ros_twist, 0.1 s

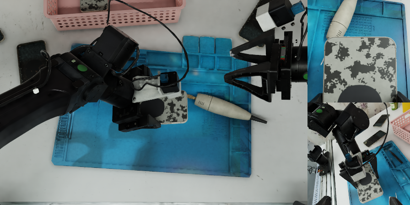R 259 -144 276, 14 93 -34, 86 -29 -42, 59. L 242 -10 102, -5 -63 -77, -100 0 7, 70. Camera -5 -6 859, 32 0 -95, 0 -100 0

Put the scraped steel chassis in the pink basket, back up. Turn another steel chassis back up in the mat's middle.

right_twist: {linear: {x: 0.003, y: -0.024, z: -0.017}, angular: {x: -0.18, y: -0.11, z: 0.05}}
right_gripper: {position: 0.059}
left_twist: {linear: {x: 0.000, y: 0.001, z: -0.109}, angular: {x: 0.25, y: -0.17, z: -0.12}}
left_gripper: {position: 0.030}
